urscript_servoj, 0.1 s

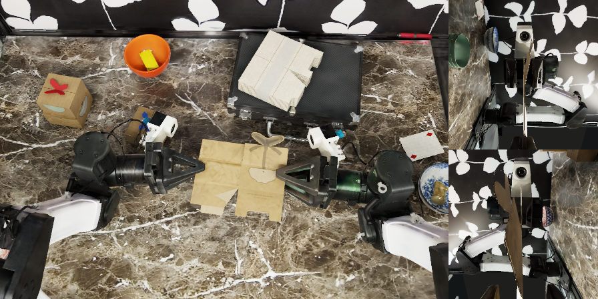R joints 10 90 26 61 -73 89, 277 -93 180, 14 99 -2, -3 -1 -100, 36. L joints -14 100 36 61 73 -88, 297 63 178, 4 -100 0, 3 0 100, 2. Camera -1 -3 939, 40 2 -92, 1 -100 -2
servoj([0.1694, 1.5706, 0.4576, 1.0695, -1.2662, 1.5486]) # right
rq_move(156) # right
servoj([-0.2499, 1.7467, 0.6273, 1.0582, 1.2817, -1.5311]) # left
rq_move(248) # left

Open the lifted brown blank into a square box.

servoj([0.1683, 1.5755, 0.4590, 1.0678, -1.2761, 1.5527]) # right
rq_move(253) # right
rq_move(251) # left
